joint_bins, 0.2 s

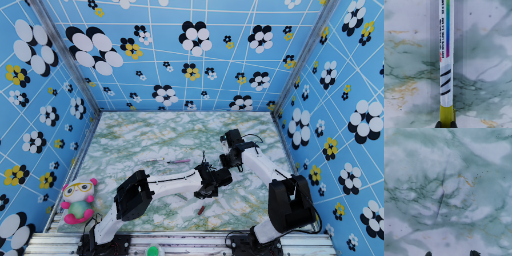R joints 16 91 61 -43 0 -3, 333 -216 85, 30 8 -95, 30 -96 1, 32. L joints -66 128 102 -56 -10 -66, 209 -108 38, 20 -5 -98, -2 -100 5, 10. Camera -100 -45 895, 62 0 -78, 1 -100 0

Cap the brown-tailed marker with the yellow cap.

128 128 128 129 128 128 86 128 128 129 127 128 128 0
